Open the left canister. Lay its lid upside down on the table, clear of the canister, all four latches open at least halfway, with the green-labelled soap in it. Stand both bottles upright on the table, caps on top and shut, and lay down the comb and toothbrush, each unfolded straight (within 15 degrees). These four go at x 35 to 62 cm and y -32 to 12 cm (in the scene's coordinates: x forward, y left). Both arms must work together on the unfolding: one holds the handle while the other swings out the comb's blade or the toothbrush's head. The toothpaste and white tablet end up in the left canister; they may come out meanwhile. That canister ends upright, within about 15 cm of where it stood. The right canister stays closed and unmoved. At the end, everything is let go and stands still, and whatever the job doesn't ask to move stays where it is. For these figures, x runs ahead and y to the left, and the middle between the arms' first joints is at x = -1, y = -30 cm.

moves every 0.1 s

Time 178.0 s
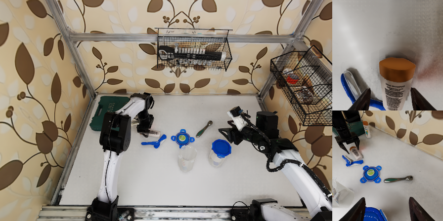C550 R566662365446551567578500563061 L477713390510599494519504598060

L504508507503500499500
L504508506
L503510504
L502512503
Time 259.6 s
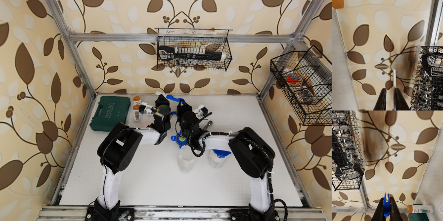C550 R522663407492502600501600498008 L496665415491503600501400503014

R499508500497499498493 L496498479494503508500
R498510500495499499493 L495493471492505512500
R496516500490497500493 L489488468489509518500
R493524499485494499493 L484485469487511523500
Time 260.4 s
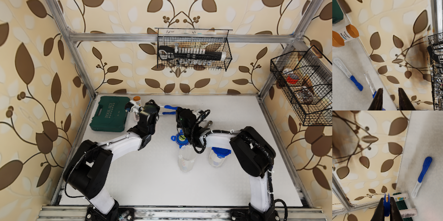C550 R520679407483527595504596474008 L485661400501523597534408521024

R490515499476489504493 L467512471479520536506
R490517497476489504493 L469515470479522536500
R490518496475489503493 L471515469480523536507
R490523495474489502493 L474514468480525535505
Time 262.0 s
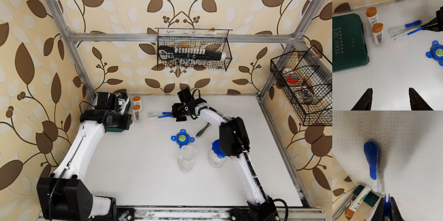C550 R510708415451580534515546413008 L457663374520582554595497470054

R504523487493497497493 L499492490497512506500
R503519488494497497493 L499493492499507503500
R502515490495498498493 L499493493500505501500
R502512491496498498493 L499492495501503501500
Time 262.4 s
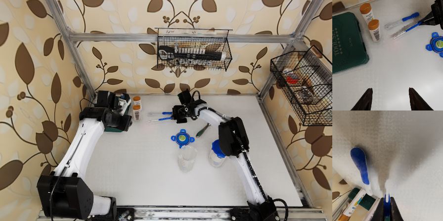C550 R511711413451581531516543411008 L457664372521584550593499463054

R501510492497498498493 L499491496
R501508493497498498493 L499491496
R501506494498498498493 L499490497
R501506495498498498493 L499491499
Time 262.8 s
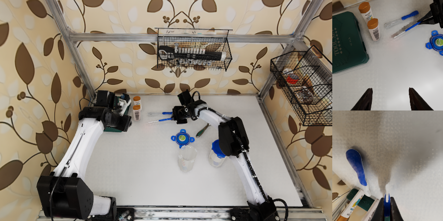C550 R511712413451582530516542411008 L456663372521584550593499462054

R501506495498498498493 L499492499
R501505495 L500495499
R501503497 L500497499
hold
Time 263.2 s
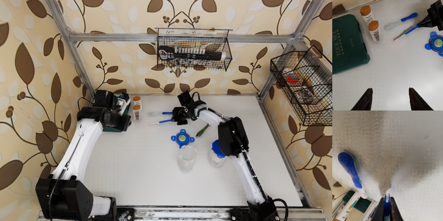C550 R511714412452583528518540410008 L456661371521583551592500462054

hold
R499498501
R499498501
R499498501
R500498502
R500498502
R500498502
R499498501
R499498501
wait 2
R500499501500501500514
R500499501500501500512
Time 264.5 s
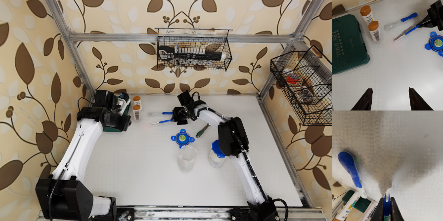C550 R511713412452583527519540410014 L456661371521583551592500462054

R500500501500501500510
hold
hold
hold
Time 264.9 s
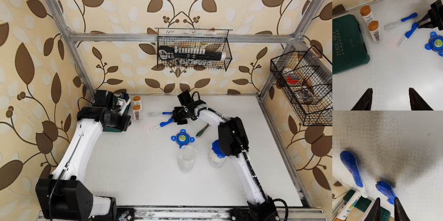C550 R511713412452583528518541411019 L456661371521583551592500462054

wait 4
R501501499
R501502498499499500500
R504496495
R506491493498499499500
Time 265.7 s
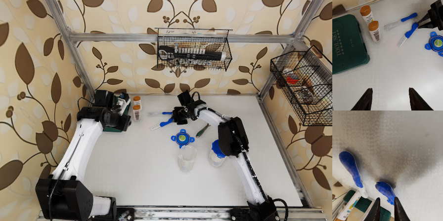C550 R511713412452583527518540410019 L456661371521583551592500462054

R511482488498498499500
R515471484497497499500
R527454484498497499500
R536435488500497500500
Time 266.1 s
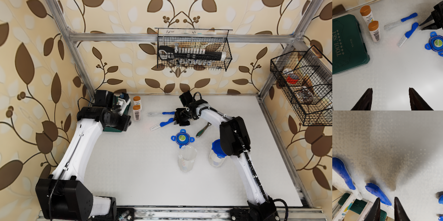C550 R516712408454586522519534408019 L456661371521583551592500462054

R542422493503498502500
R545420496505499502500
R537434496505499502500
R526448495504498502500
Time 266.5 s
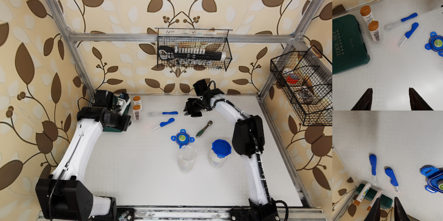C550 R529694410453584526516538409019 L456661371521583551592500462054

R513464494503497501500
R503472493503496501500
R498475493504496502500
R498475495504497502500
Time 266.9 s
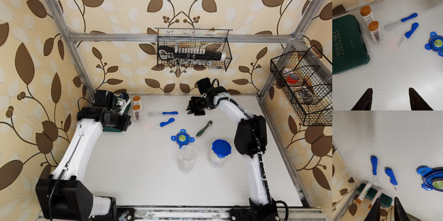C550 R532692410453585526516537408019 L456661371521583551592500462054

R498475495504497502500
R498475496504497502500
R498476496504498502500
R498481498504499501500
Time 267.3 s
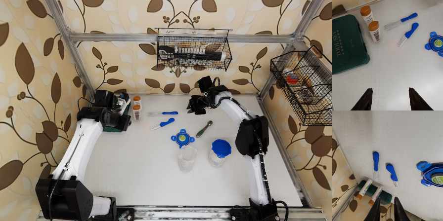C550 R532687409452583527517539410019 L456661371521583551592500462054

R499489499
hold
R499507499
R499508500
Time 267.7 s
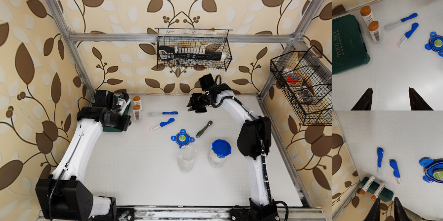C550 R532683409451582529517542411019 L456661371521583551592500462054

R499508500
R499508500
R500508500
R500507500
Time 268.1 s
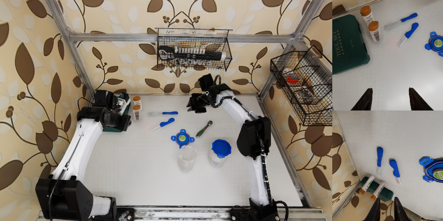C550 R532683409451582529518542411019 L456661371521583551592500462054

R501507501
R501507500
R501507500
R500507500
R500505501
R500503501
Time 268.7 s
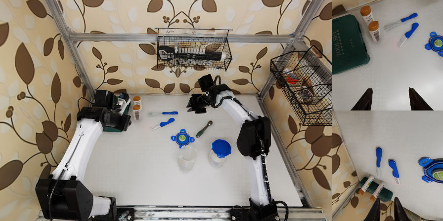C550 R532684408451583528518541411019 L456661371521583551592500462054

R500504501
R500503501
R500502501
hold
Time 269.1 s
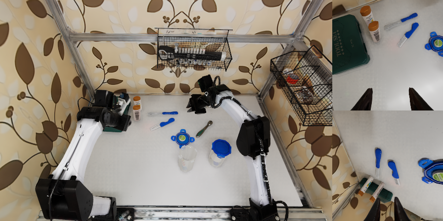C550 R532685409451583528518541410019 L456661371521583551592500462054

hold
R500498500
R500498500
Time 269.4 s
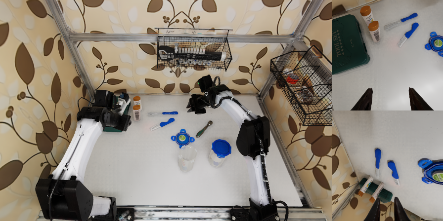C550 R532685409451583528518540410019 L456661371521583551592500462054

done
